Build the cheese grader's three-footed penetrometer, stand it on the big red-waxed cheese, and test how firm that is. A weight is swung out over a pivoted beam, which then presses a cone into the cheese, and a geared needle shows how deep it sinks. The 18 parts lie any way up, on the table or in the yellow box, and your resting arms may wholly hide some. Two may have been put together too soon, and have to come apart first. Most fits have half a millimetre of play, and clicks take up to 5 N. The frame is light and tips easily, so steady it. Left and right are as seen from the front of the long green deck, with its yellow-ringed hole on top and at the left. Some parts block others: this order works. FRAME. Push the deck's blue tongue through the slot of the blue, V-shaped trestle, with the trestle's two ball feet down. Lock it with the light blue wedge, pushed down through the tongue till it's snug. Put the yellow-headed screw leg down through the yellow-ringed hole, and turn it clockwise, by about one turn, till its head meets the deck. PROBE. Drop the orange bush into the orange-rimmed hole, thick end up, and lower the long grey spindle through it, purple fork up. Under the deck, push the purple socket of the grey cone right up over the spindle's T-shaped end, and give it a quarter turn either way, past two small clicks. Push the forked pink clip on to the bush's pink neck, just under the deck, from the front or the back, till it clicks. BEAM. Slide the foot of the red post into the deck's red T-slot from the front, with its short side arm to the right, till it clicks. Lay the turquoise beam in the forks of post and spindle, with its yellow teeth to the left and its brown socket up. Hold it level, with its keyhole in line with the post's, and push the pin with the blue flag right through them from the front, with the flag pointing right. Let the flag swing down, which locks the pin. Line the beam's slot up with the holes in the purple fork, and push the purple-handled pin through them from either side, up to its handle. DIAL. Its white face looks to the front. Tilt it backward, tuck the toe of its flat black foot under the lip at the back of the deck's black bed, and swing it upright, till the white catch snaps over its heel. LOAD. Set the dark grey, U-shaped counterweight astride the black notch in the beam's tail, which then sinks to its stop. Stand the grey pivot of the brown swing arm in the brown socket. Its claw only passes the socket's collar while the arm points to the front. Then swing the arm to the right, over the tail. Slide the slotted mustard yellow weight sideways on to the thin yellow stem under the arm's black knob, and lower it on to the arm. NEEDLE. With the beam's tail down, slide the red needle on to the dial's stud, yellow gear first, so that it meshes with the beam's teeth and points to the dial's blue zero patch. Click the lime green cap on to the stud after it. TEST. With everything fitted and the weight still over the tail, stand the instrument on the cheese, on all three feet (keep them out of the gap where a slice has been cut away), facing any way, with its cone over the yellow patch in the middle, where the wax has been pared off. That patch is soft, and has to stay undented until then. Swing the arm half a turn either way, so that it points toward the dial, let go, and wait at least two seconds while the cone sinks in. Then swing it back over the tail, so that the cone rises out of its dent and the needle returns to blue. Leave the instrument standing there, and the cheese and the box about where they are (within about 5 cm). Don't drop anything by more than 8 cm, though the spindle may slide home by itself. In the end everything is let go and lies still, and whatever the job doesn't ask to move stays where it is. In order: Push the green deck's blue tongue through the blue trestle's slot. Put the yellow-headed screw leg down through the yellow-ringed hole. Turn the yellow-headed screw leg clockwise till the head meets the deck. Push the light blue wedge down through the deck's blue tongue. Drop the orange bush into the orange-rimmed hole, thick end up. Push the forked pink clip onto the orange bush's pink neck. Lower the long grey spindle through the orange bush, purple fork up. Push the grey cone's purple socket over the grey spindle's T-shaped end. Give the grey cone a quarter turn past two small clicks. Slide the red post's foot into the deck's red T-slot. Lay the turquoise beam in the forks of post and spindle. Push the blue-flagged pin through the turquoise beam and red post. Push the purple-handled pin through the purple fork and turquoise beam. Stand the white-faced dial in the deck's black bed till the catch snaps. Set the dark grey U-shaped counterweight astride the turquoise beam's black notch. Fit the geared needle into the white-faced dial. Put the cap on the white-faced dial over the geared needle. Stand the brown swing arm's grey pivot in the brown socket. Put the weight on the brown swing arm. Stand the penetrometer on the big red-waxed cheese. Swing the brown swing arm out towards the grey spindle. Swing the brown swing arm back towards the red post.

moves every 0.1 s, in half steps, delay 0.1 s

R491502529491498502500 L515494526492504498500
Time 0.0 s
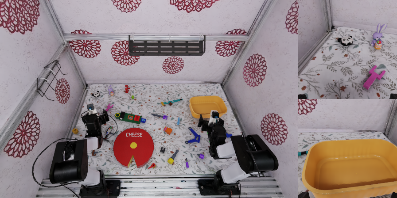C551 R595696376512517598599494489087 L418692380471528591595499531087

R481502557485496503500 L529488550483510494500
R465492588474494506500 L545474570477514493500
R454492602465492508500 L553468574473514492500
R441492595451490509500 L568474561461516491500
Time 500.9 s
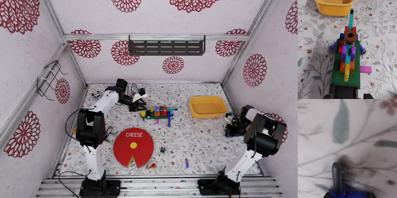C551 R631722353493600499599507508035 L497682382583555507513492401032

R476440513512508494490 L534350494489422493500
R449432523521518490490 L528360502490418483500
R406420534533530491490 L520390513487422475500
R383416543541540493490 L514410518488430471500
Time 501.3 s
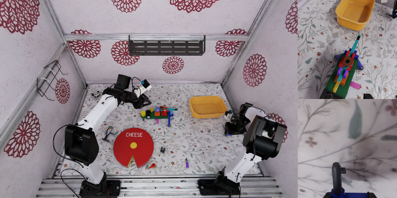C551 R626715355495600503600505505035 L502662378577557530544487411032

R373414551547550503490 L512420519493442470500
R370412556551556510490 L512420517499450469500
R371414560555560521490 L509428514505466477500
R369412562555560527490 L506440510510478482500
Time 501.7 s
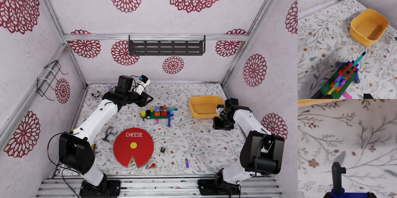C551 R603703360498597523599504490035 L503656379572553545565474428032

R368410564555558537490 L504450509513488489500
R367404568553556545490 L504456507512494491500
R369402568551552555490 L507456504514496493500
R369398570548550560490 L508456502516498493500
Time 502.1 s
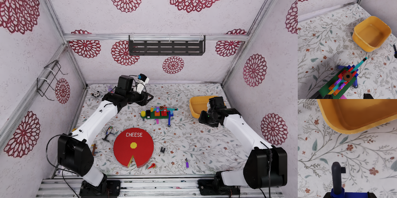C551 R579692366489589545593525473035 L503654380570552549569471433032

R368392572546546568490 L508458502513500495500
R364384573544540574490 L504466499511500496500
R363372577541536581490 L502482500507500497500
R358362580537530587490 L501490502
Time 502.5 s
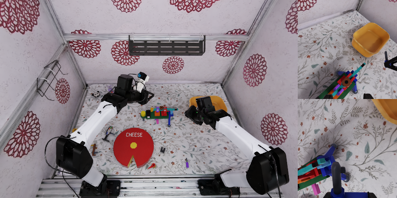C551 R557684371474577559576554463035 L504650380571547552568473432032

R352358583532524594490 L501494502
R346360579526516599490
R350362572518508599490
R358360566514502598490
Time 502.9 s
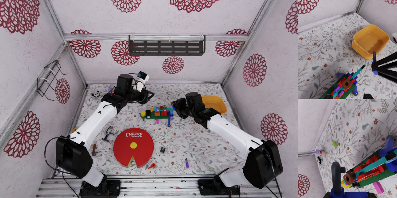C551 R535672379454558568545580461035 L504649380571546553568473432032

R378366556511498587490
R397374544511496576490
R434396530512496554490
R463414520514498536490
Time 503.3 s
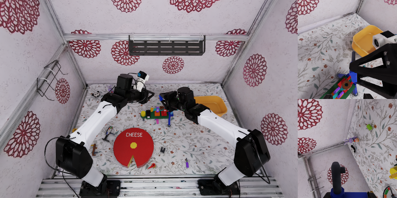C551 R518662386438540567514590459035 L504649380571546553568473432032

R480428514515498524490 L500504498
R487436513516500518490 L500504498
R489440514517500514490 L500504498
R491442514518500512490 L500506500
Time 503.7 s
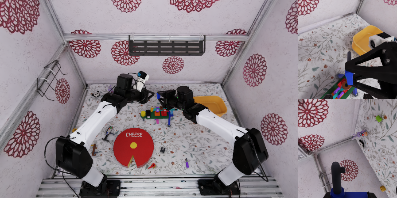C551 R515659387434535567506590458035 L504648380571546553568473432032

R491450512516498510490 L500504498
R494466507511498507490 L500504498
R497484503506500501490 L500504498
L500504500
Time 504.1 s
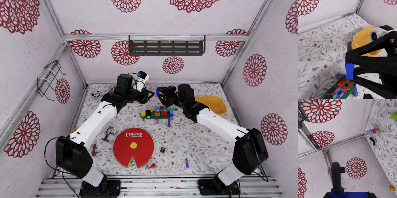C551 R514652388432527569501593464035 L504648380571546553568473432032

L500504500
R502504500
R502504500
R500504500
R502504500
R502504500
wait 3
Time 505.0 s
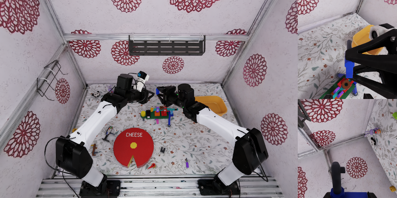C551 R514652388432527569501594465035 L504649380571546553568473432032

hold
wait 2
L512506509
L525510518498502500500
L525510518
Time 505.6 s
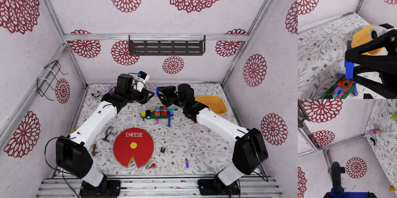C551 R514652388432527568502593465035 L505649380571546553568473432032

L524512520
L520510519
L518502519
L518500521
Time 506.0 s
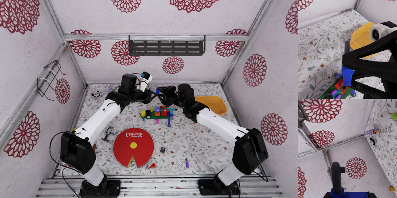C551 R514652388433528569502593464035 L508652382572548550567472432032

L516498520505496497500
L515498522505496497500
L514498520505496497500
L513498522506498499500
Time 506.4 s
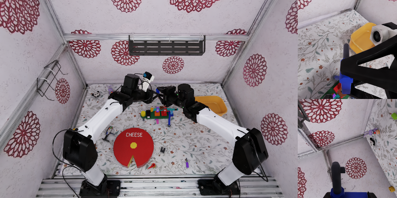C551 R514652388433528569502593464035 L511653383572548550567471432032

L514498520506498499500
L512496519506498499500
L509496516504498499500
L505494513504498499500
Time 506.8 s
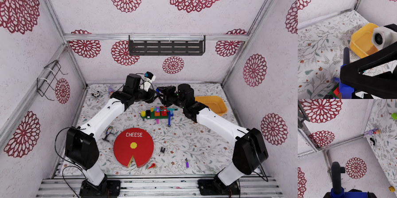C551 R514652388433528569502593464035 L512654385572548550567471432032

L504494511504498499500
L502494511
L502496509
L502496509
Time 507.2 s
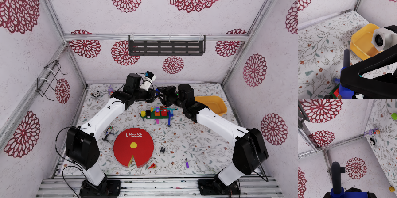C551 R514652388433528569502593464035 L512654385572548551567472432032

L503498507
L501498504
hold
hold
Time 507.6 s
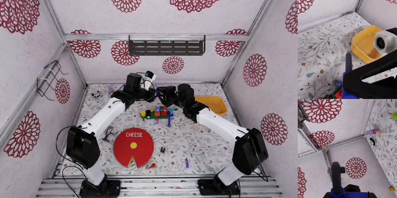C551 R514652388433528569502593464035 L513654386571547552568472432032

L500498500502500499468
L500498500502500499468
L499500498500500500486
L498500500500498500492
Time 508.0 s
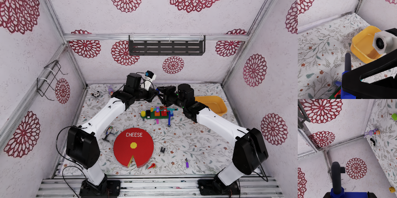C551 R514652388433527569502593465035 L513653386572547552567472431009

L498500500500498500492
L498500500500498500492
R499500498500498502516
R499500498500498502516
R499500498500498500512
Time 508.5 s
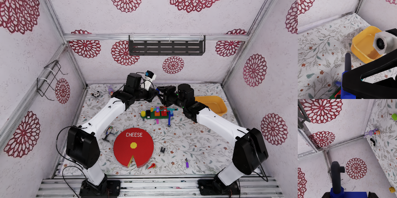C551 R514652388433527569502593465044 L513653387571546553568473432009

L499504496
L499504494
L499504496
L499502496
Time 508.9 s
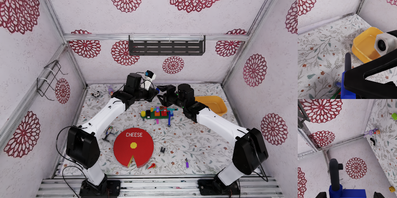C551 R514652388433527569502593465050 L513653387571546553568473432009

L499502496
L499500496
hold
L499498496
L499498498
hold
L499498498
L500498498
L500498498
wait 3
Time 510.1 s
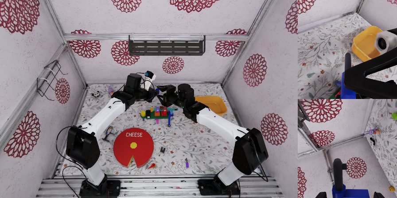C551 R514652388432527568502593465050 L513654386571547553568472433009

hold
R507498496 L500500500
R513496489
R524490477
R535486463
R544478459500502500500
R549476458
R533486473 L466492486502498511492
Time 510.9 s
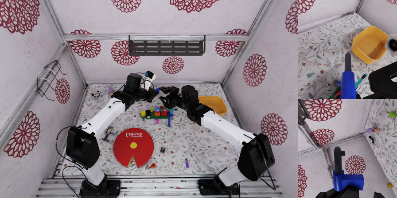C551 R518650383432527568502594465050 L513654386571547553568472432009

R520500484 L435482471501498521492
R513516495502496484500 L419476461502498527492
R516528500507492471500 L410476463501496529492
R520532501513486454500 L437490479500496525492
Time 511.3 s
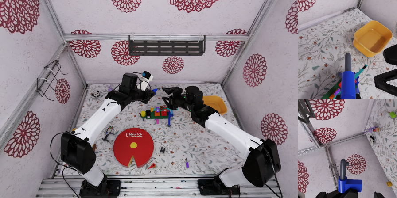C551 R521649381432528568505594467050 L506650381568551552569477432009

R522532503519480445500 L464502494498498518492
R523532505524470434500 L483510502497498512492
R525540508528464424500 L488510507498498508492
R527552506528454416500 L489504512501496506492
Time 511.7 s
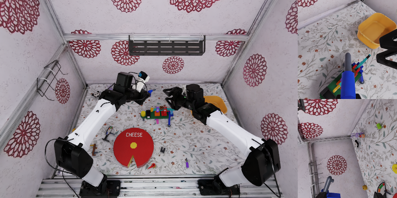C551 R524652381435538565531592478050 L501649378565556552570482431009

R528560502529446412500 L491502514501496504492
R531564499528438414500 L492500515
R531566497526432416500 L495502513
R532566493525426420500 L498508510
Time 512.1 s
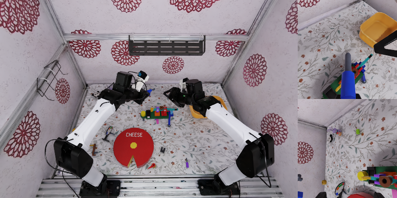C551 R527658383438554557568573504050 L500648378564556553571484432009

R530562493524420423500 L501512504
R533562489523414429500 L501508502
R534562487522410433500
R534564485518406441500
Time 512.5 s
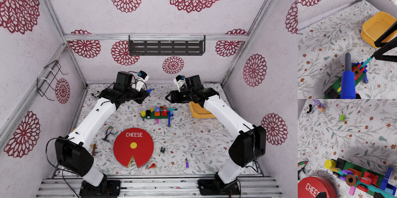C551 R532665385443569545581541541050 L500649379563557553572484432009

R533564483517402446500
R533562481515400454500
R534560479513398462500
R530556476509402471500
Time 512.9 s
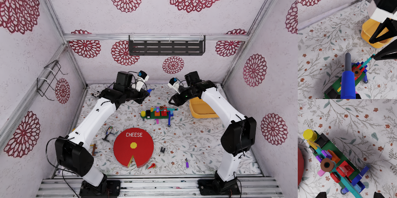C551 R537673387447580529562514577050 L500649379563557553572484432009

R526550475507408477500
R523544470504418484500
R521540470500426490500
R519532472497436495500
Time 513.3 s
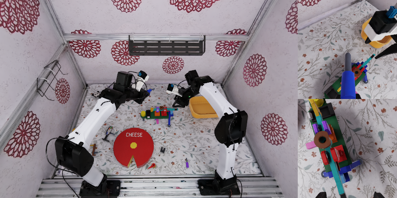C551 R541680388449585514525500597050 L500649379563557553572484432009

R517530473496444499500
R511524472491462502500
R505516470487476501500
R502510474487488503500
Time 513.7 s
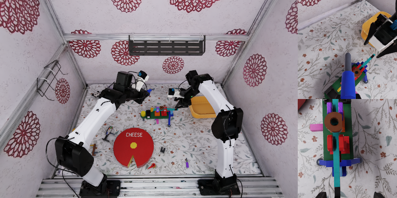C551 R543683388450586505500494600050 L500649379563557553572484432009

R499506477487496503500
R499508477485498503500
R501510478483500502500
R500508482485502503500
